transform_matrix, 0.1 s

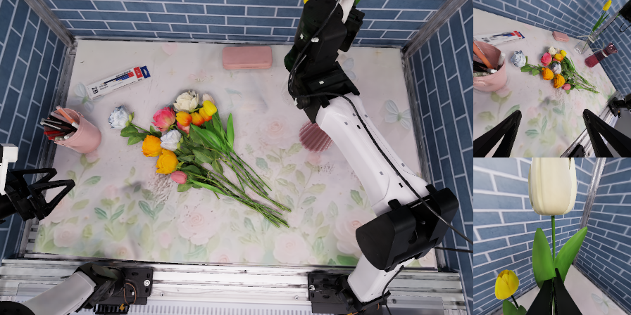R 578 -219 352, 82 -57 -2, -57 -82 8, 2. L 236 380 196, 59 -59 -54, -35 -80 49, 92. Camera 146 -9 747, 26 0 -96, 3 -100 1
right matrix: 0.065 -0.566 0.822 0.578 0.050 -0.821 -0.569 -0.219 0.997 0.078 -0.025 0.352; gripper: 0.002
left matrix: 0.727 -0.349 0.592 0.236 0.102 -0.798 -0.595 0.380 0.679 0.492 -0.544 0.196; gripper: 0.092

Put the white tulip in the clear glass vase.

right matrix: -0.019 -0.569 0.822 0.570 0.009 -0.823 -0.569 -0.217 1.000 -0.004 0.021 0.341; gripper: 0.000
left matrix: 0.725 -0.349 0.593 0.236 0.102 -0.798 -0.594 0.380 0.681 0.491 -0.543 0.196
